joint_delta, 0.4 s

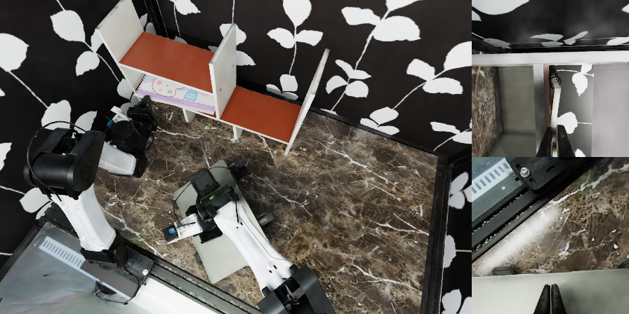R joints 61 130 103 -58 -35 -79, 150 136 62, -45 36 -82, 64 77 -2, 0. L joints 18 118 38 81 -3 -88, 460 463 132, 93 36 0, 0 -1 100, 6. Camera 134 -8 783, 36 16 -92, 41 -91 0

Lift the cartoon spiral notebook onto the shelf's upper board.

R500501500501500500500 L500520511511490492494
